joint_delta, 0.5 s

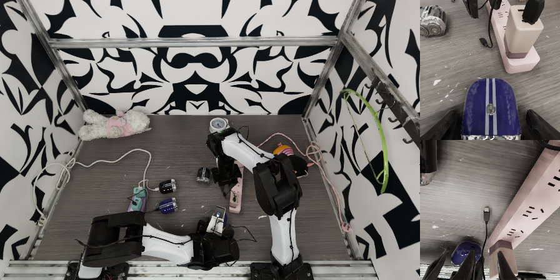R joints 30 116 92 -78 -3 17, 287 -132 74, -21 -5 -98, 21 -98 0, 26. L joints -83 118 62 -3 -48 -52, 164 -100 21, 77 -25 -59, -31 -95 -1, 77. Camera -132 -67 891, 63 0 -78, 0 -100 0

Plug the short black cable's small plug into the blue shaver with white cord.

L500505500501500500495
